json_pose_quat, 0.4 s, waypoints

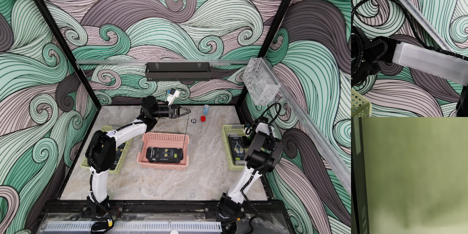R 339 -511 39, 9 -4 -99, -2 -100 4, 4. L 368 -124 340, -9 -99 11, -65 14 74, 58. Camera -133 -66 883, 65 1 -76, 0 -100 -1
{"right": {"position": [0.339, -0.511, 0.039], "rotation": [0.021, 0.999, -0.008, 0.048], "gripper": 0.004}, "left": {"position": [0.368, -0.124, 0.340], "rotation": [0.706, 0.615, -0.264, 0.233], "gripper": 0.058}}

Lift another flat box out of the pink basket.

{"right": {"position": [0.333, -0.489, 0.021], "rotation": [0.029, 0.999, -0.015, 0.033], "gripper": 0.003}, "left": {"gripper": 0.051}}
